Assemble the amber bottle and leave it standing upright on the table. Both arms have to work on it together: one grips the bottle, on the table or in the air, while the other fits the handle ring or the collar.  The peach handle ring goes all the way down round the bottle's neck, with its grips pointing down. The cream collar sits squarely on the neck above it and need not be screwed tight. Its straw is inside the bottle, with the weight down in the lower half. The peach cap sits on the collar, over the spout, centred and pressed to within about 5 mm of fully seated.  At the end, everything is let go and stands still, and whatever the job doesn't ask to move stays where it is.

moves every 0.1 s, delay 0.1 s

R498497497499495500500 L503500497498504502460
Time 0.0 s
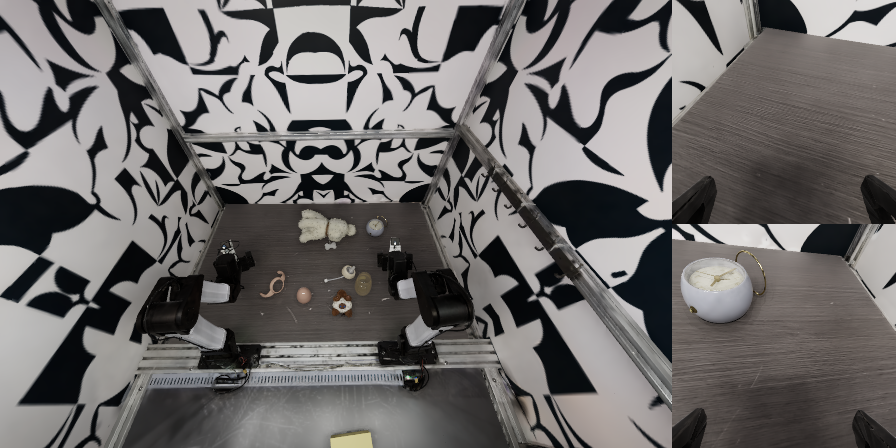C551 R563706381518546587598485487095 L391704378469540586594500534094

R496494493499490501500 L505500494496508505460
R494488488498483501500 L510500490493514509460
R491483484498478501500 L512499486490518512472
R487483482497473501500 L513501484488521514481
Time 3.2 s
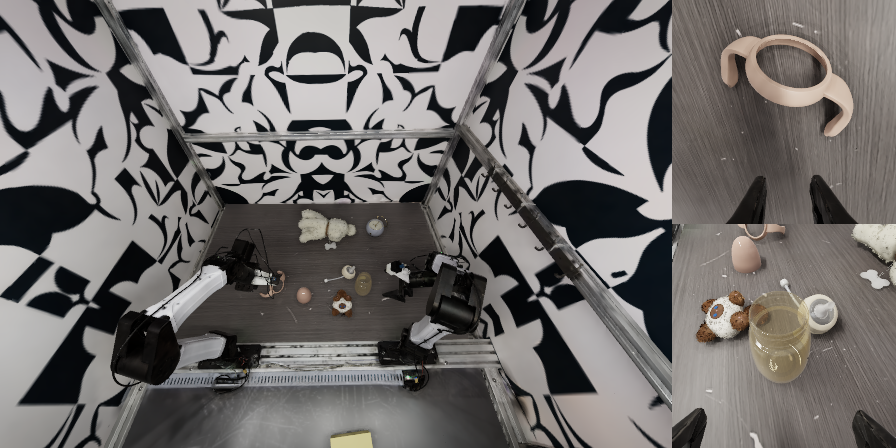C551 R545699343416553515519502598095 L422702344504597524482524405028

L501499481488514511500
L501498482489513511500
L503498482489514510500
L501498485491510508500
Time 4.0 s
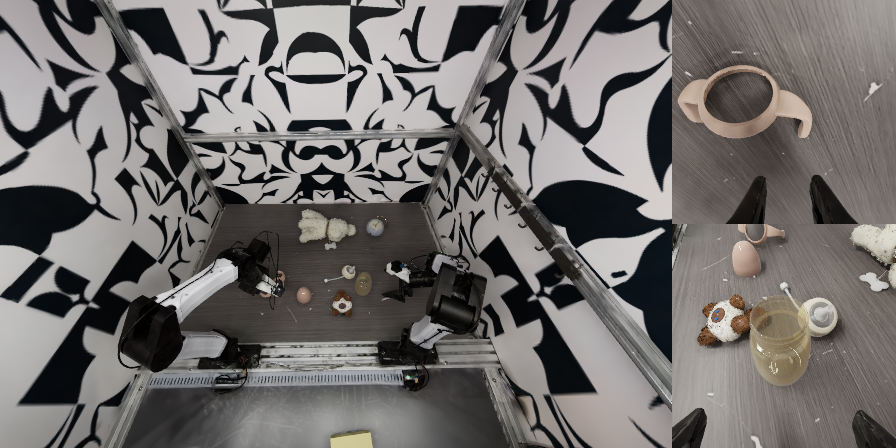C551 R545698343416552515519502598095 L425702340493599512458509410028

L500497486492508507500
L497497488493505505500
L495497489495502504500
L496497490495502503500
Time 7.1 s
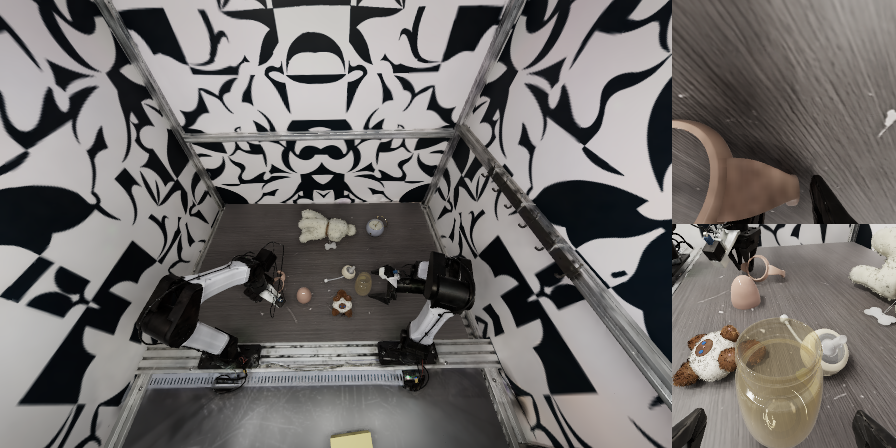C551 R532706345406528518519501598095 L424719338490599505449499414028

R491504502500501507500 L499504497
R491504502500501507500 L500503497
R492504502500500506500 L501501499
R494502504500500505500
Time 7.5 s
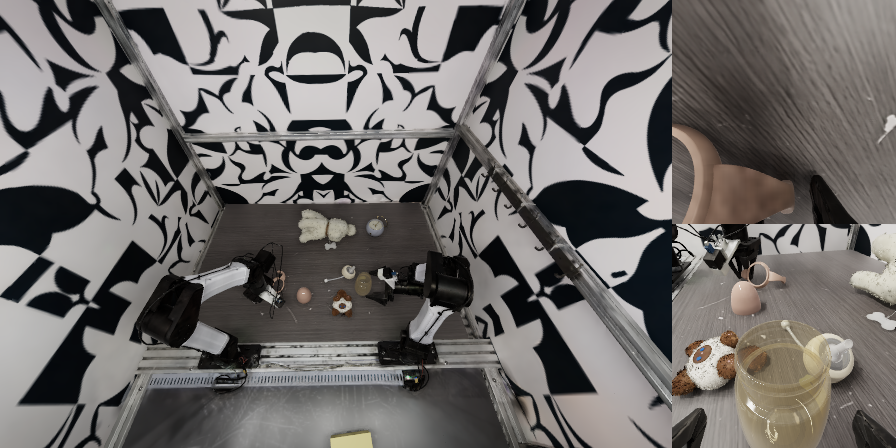C551 R530707345404523518519501598095 L423721337492600504449499414028

R495503504500500505500
R495503502499500505500
R495503501499500504500
R495503500499500504500
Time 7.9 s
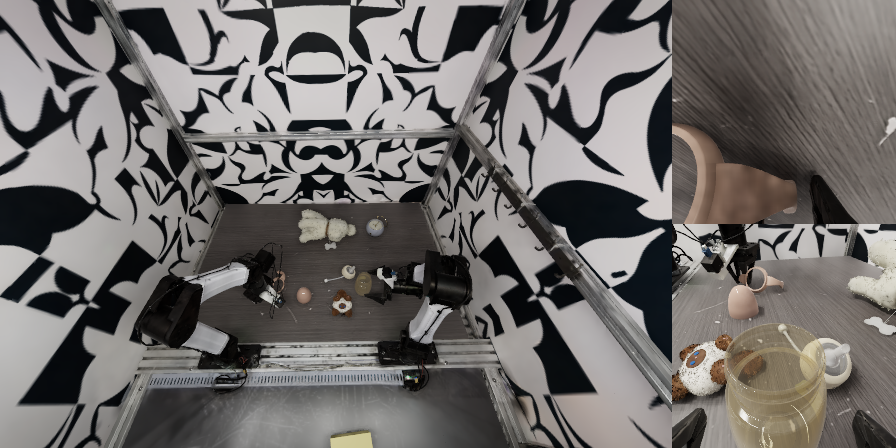C551 R529708346404520519520501598095 L424720338493600505449500414028

R495503500499500504500
R495502501500499504500
R495502501500499504500
R494503501500499504500
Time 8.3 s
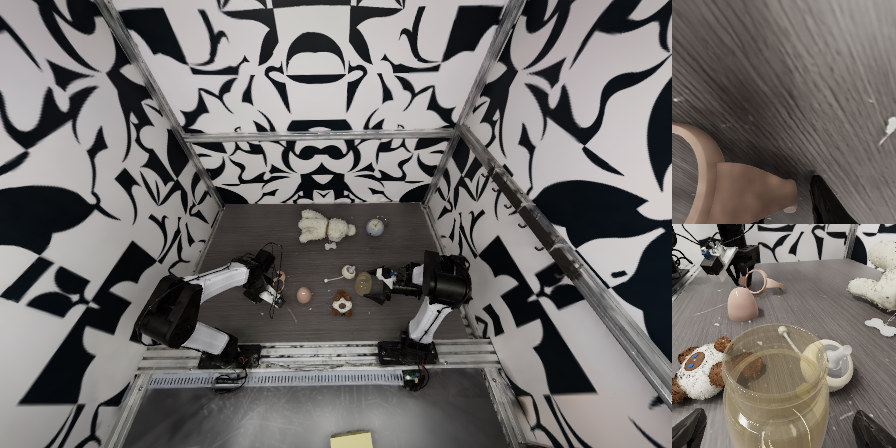C551 R528708346404519519520501598095 L424720338493600505449500414028

R494503500499500504500
R494503500499500504500
R495502501500500504500
R496501503501499504500
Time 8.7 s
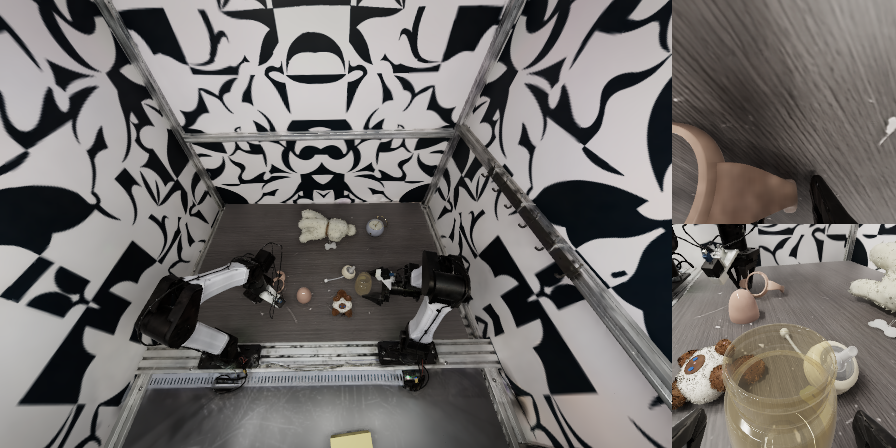C551 R527709345403517519520503598095 L424720338493600505449500414028

R496502503501499504500
R495502502500499504500
R495502501500499504500
R495502500500499504500
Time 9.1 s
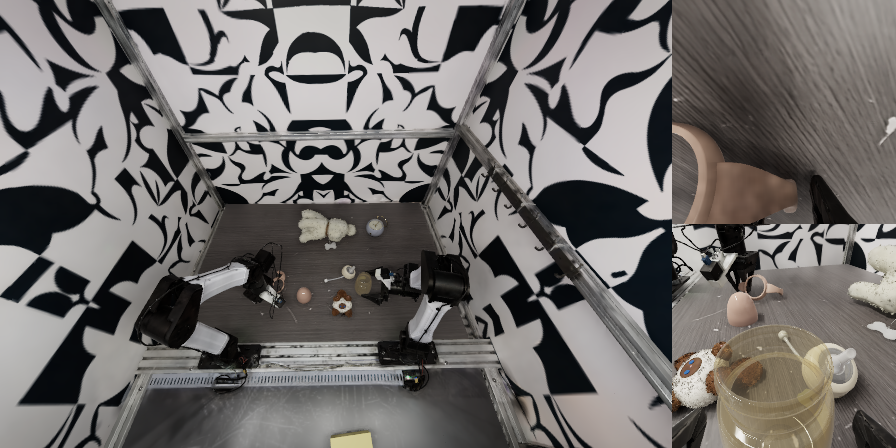C551 R526709346403515519520502598095 L424720338493600505449500414028

R495502501501499504500
R496502501500499503500
R497501501
R498500502
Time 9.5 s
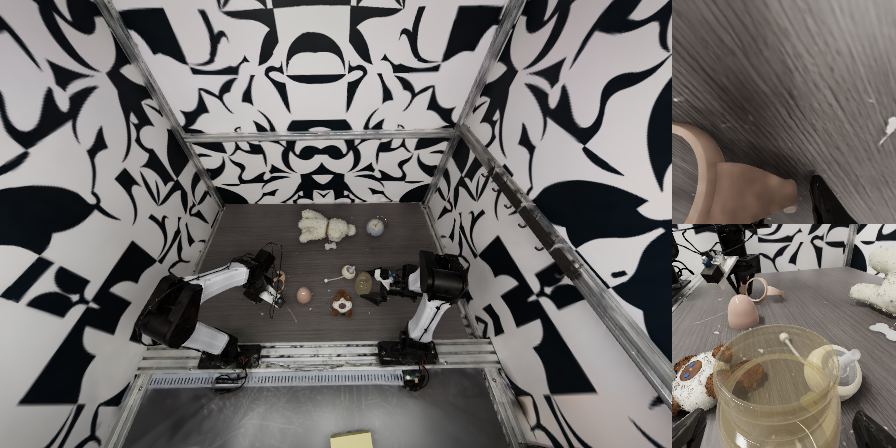C551 R525709346403513520520503598095 L424720338493600505449500414028

R498501500
R498501500
R498501500
hold
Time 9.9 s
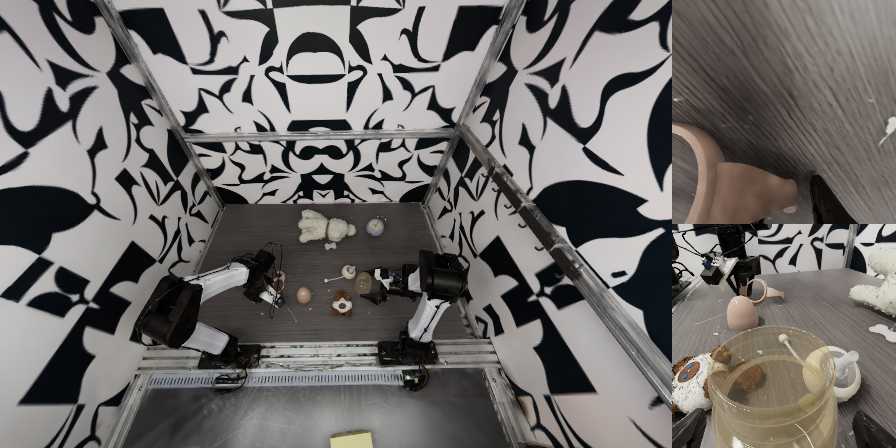C551 R525710346403512519519503598095 L424720338493600505449500414028

hold
hold
hold
hold
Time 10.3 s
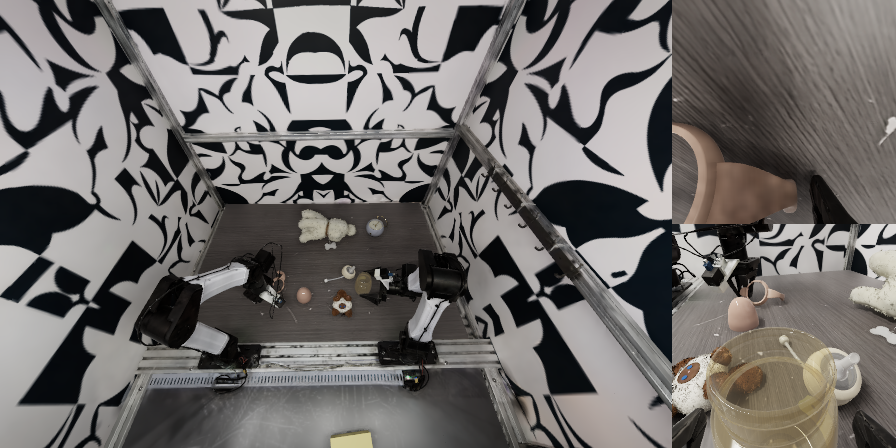C551 R525709347402512519519503598095 L424720337493600505449500414028

R500501499500500500461 L500500500500499500473
R500501499500500500461 L500500500500500500473
R500500499500500500480 L500500500500500500490
R500500500500500500490 L500500500500500500492
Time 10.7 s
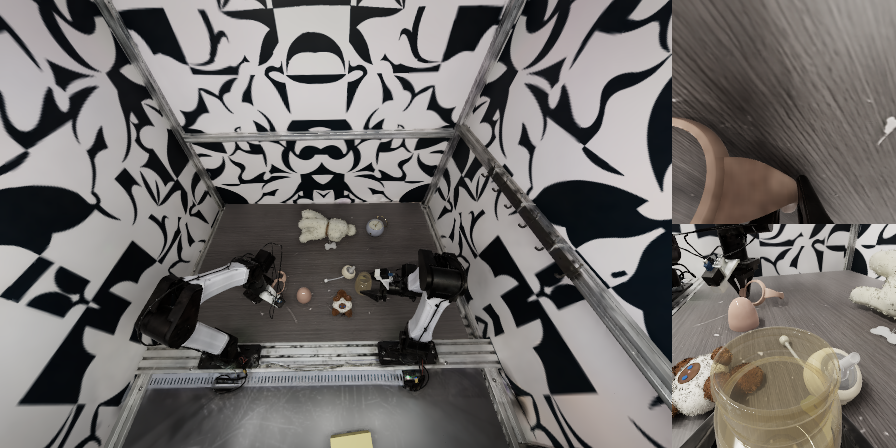C551 R525709346402511519519503598067 L423720337492600505449500414010

R500500500500500500490 L500500500500499500492
R500500500500500500490 L500500500500499500492
L503488498499499499492
L506477496499499497492
L518470491498497492492
L529469484496496486492
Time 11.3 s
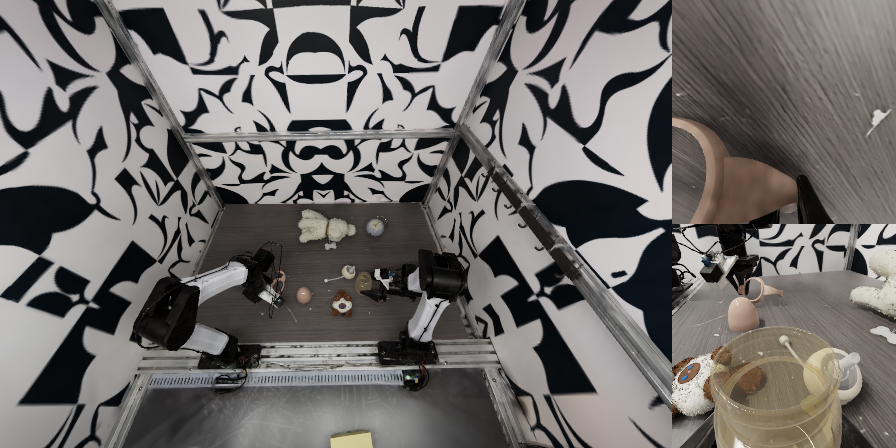C551 R525709346402511519519503598067 L425714337496600505451502413010

L532476478494495485492
L539481476492495484492
L544483478492494483492
L547483482492494482492
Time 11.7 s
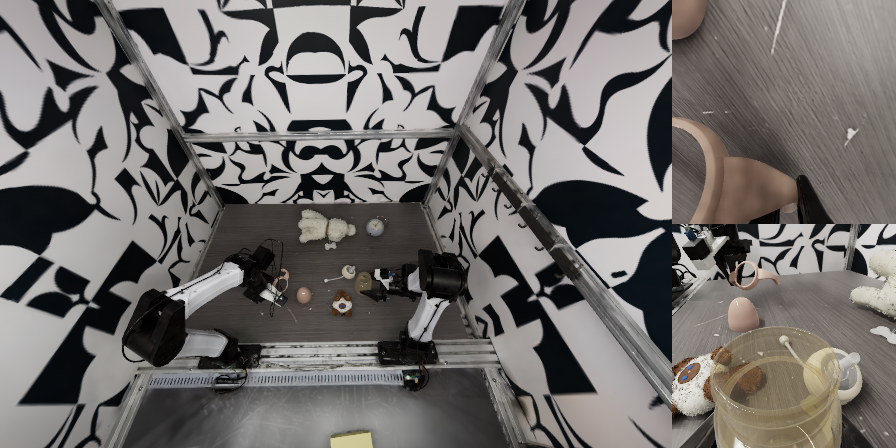C551 R525709346402511519519503598067 L433709332507600501453504412010

L550484485492492480492
L553485488492491477492
L544488491493493481492
L547489495494493480492
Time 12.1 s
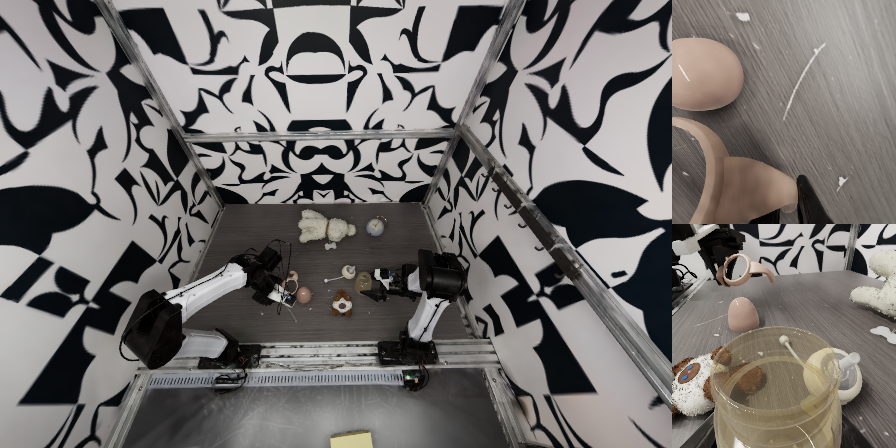C551 R525709346402511519519503598067 L447706327525597494460504408010

L552489498495493479492
L552489500496494479492
L555490501495494479492
L557491502494493479492
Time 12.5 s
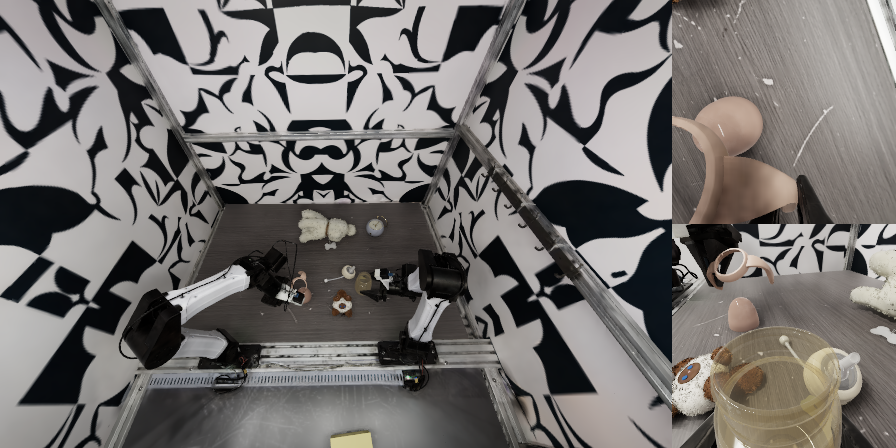C551 R525709346402511519519503598067 L458704325540591492467506406010

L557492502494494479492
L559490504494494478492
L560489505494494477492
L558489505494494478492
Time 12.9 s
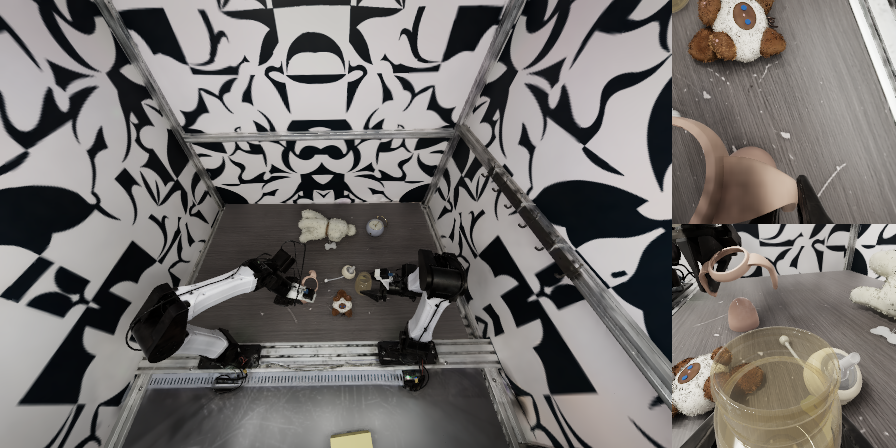C551 R525709346402511519519503598067 L472703326554583490473505404005

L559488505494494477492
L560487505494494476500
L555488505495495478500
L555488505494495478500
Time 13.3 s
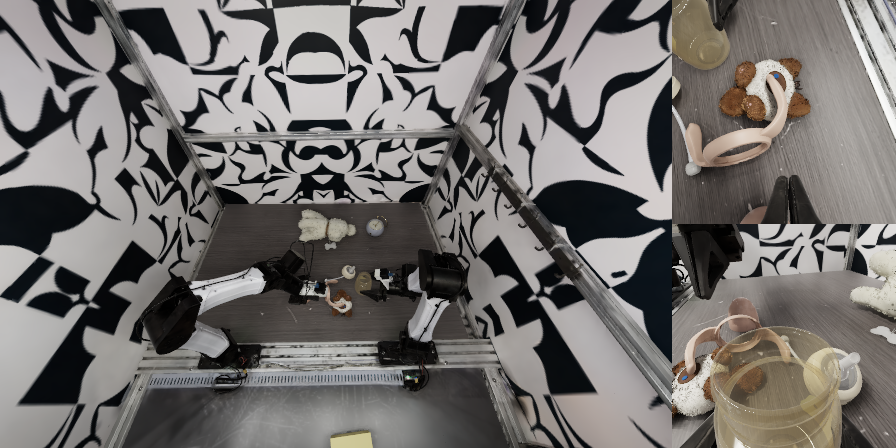C551 R525709346402511519519503598067 L487701327569572490481505402000

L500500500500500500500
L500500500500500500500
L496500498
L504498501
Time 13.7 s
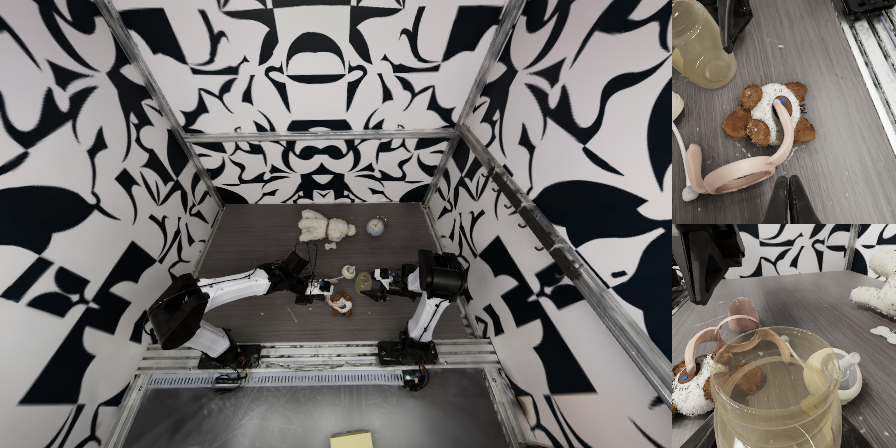C551 R525709346402511519519503598067 L487702327569572489482502402000

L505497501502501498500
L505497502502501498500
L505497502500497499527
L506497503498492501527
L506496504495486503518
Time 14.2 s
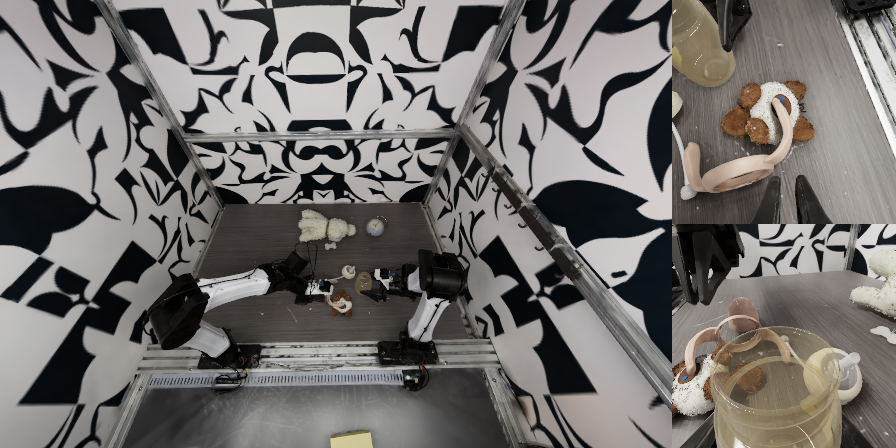C551 R525709346402511519519503598067 L487702327568573490486500401027

L507495505492480505500
L508493505491477505500
L508491506490475506500
L508490508490474506500
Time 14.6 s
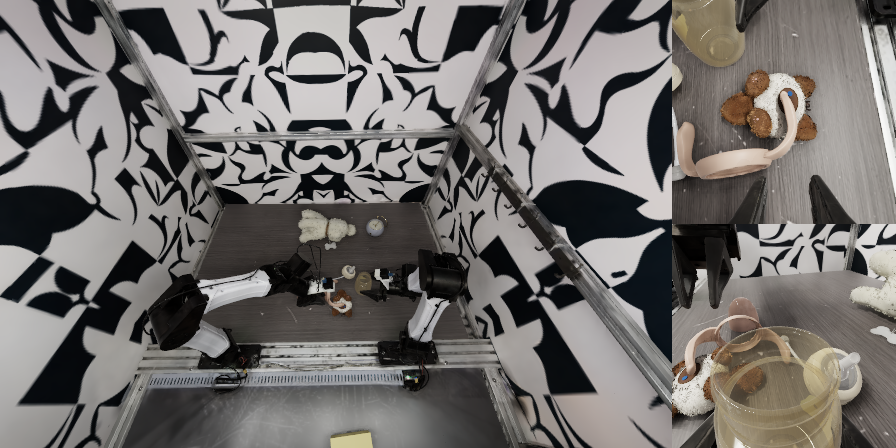C551 R525709346402511519519503598067 L488703327564577495503491400027

L507491508490474506500
L506492507490473506500
L505495506489473507500
L505495506489473507500
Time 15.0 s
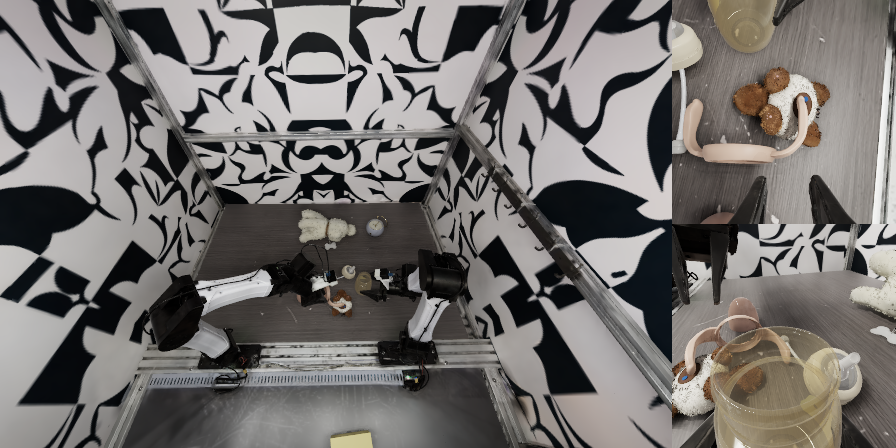C551 R525709346402511519519503598067 L489701328557582502531481407027

L506496506489473507500
L505499506488473508500
L504503505487473509500
L504503504487473510500
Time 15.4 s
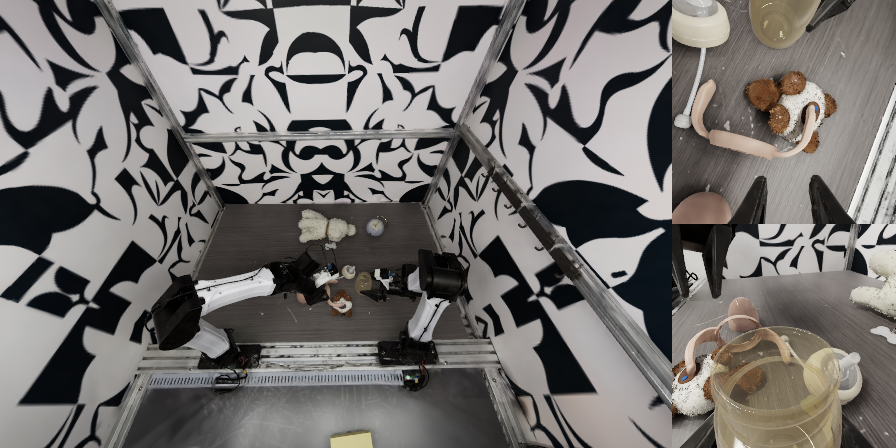C551 R525709346402511519519503598067 L490699329551586505551475418027

L503503503488473510500
L503502503488473509500
L502503503488473509500
L502503503488473510500
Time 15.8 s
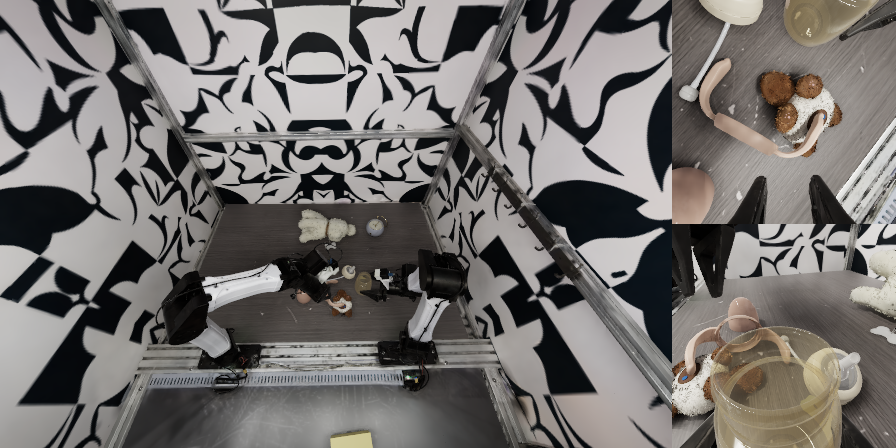C551 R525709346402511519519503598067 L491699330542590506572471437027

L503503502488473510500
L503503501488474510500
L501504501488474510500
L500504501487474510500
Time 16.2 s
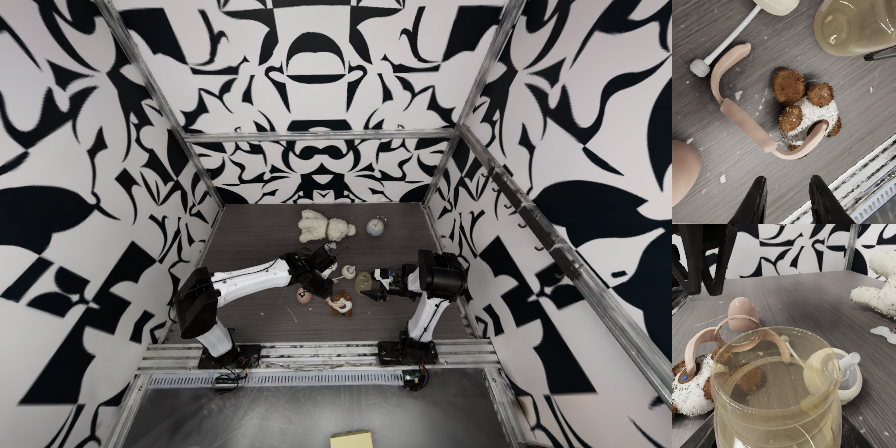C551 R525709346402511519519503598067 L492698331534594504587470460027

L500504500487473511500
L500504500487473511500
L500505499488473511500
L499505499487474511500
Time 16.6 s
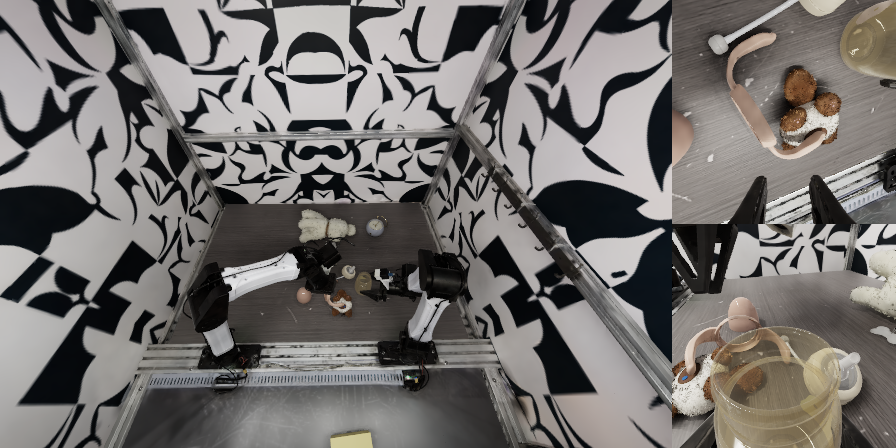C551 R525709346402511519519503598067 L494697332526596499595474486027

L499505498487474512500
L499505498487474512500
L498506498486474512500
L497506497486474512500
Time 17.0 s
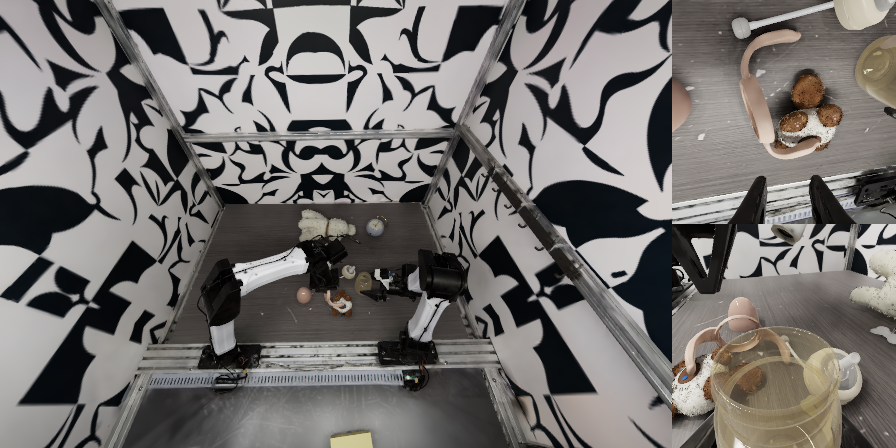C551 R525709346402511519519503598067 L495697333519598494598482511027

L498505496485474512500
L497505497485473512500
L496505498485473512500
L495505497485473512500
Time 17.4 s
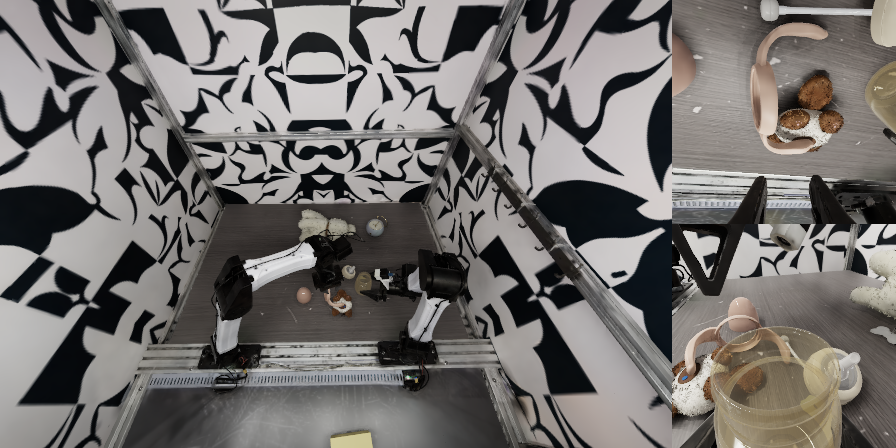C551 R525709346402511519519503598067 L496696334514598486593492535027

L496505496484473512500
L496505496484473512500
L497505495484473513500
L496505495484473513500
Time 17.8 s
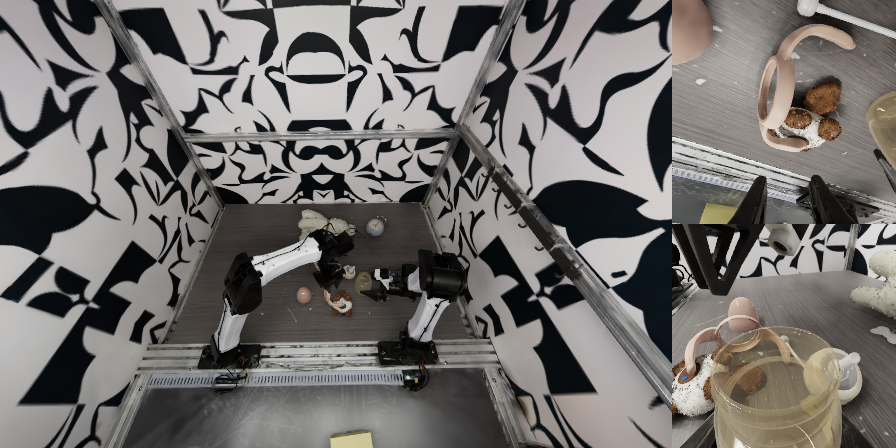C551 R525709346402511519519503598067 L497696335511597477582504557027

L496505494483473513500
L496505494483473513500
L496505494483473513500
L496505493486480511500
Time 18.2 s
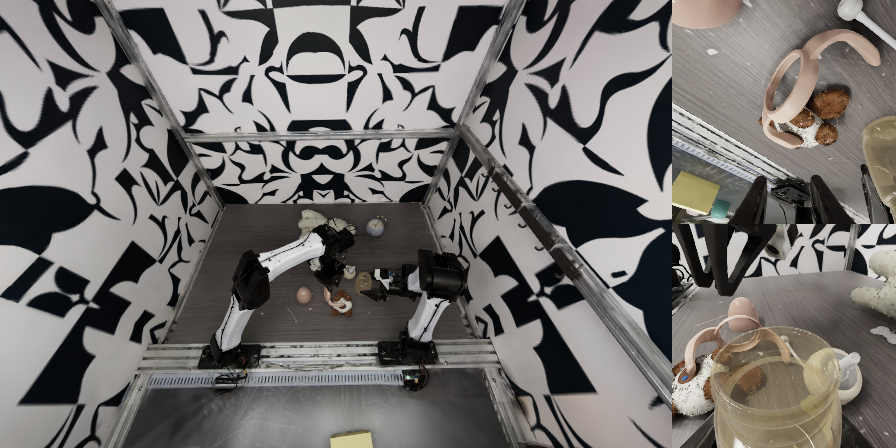C551 R525709346402511519519503598067 L497696336511594468565518574027

L495505492489487509500
L495505492492493507500
L495505494494496506500
L496506495495497505500
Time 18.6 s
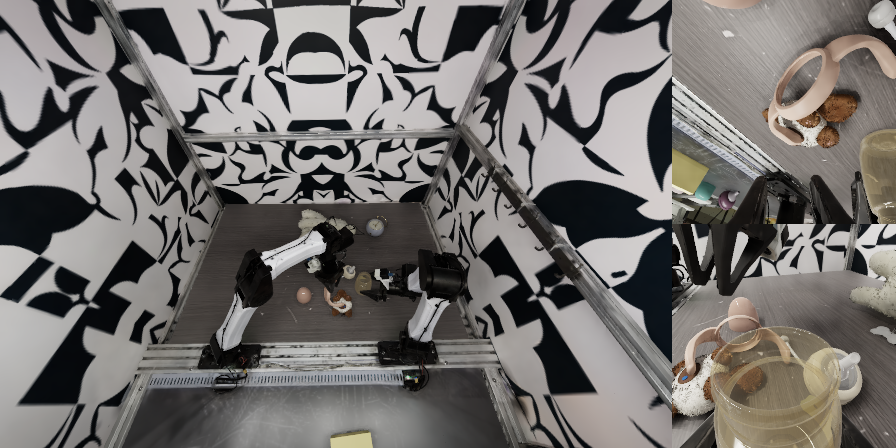C551 R525709346402511519519503598067 L497695335511593464557524578027

L496507496495497505500
L496507496496498504500
L497504498498499503500
hold
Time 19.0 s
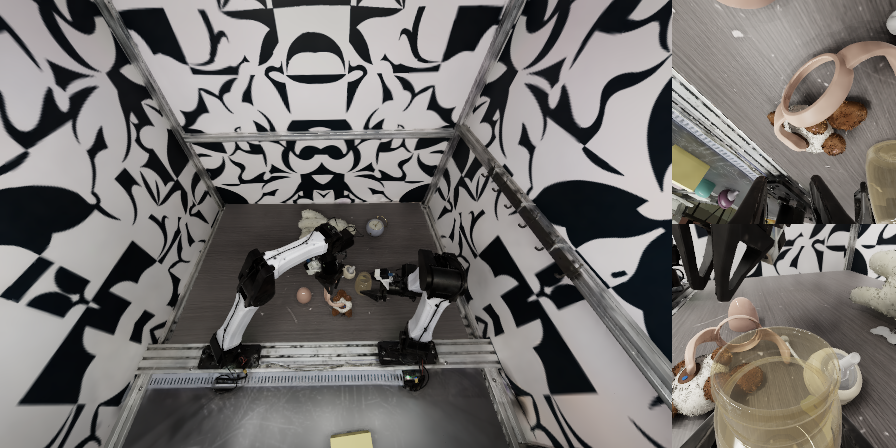C551 R525709346402511519519503598067 L496697334508592461555529579027

hold
hold
hold
hold
